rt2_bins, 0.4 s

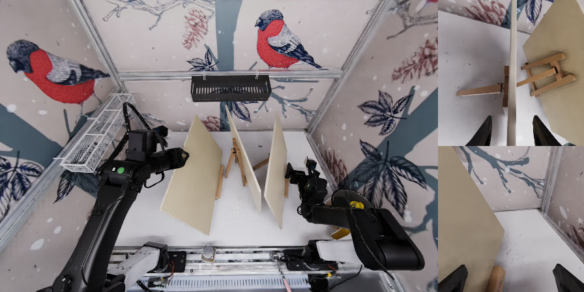R 364 -335 134, 98 -16 -15, -17 -99 0, 94. L 300 204 318, 64 -40 -65, -12 -89 43, 45. Camera -50 62 797, 64 0 -77, -1 -100 -1

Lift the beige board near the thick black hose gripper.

0 128 128 128 128 128 128 0 128 128 128 128 128 128 147
